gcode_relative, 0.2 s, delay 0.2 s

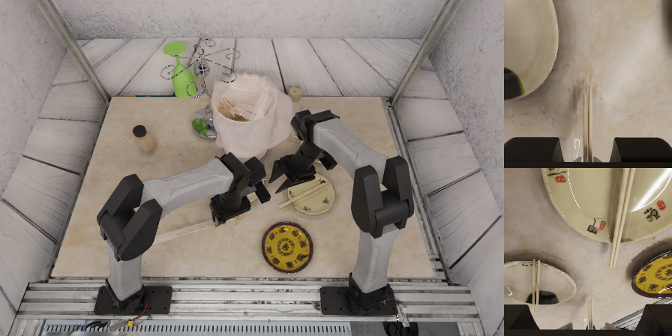R 300 -84 112, -21 36 -91, -88 -47 1, 36. L 205 89 61, -7 9 -99, -88 -48 1, 11. Camera -82 -18 866, 51 0 -86, 0 -100 0

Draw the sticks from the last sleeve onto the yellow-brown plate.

T1 G91 G1 X-5.7 Y19.3 Z-1.9 A0.0 B-0.5 C-1.2 S35.7
T2 G91 G1 X-3.9 Y1.9 Z-2.5 A-6.9 B-3.5 C-0.3 S6.2
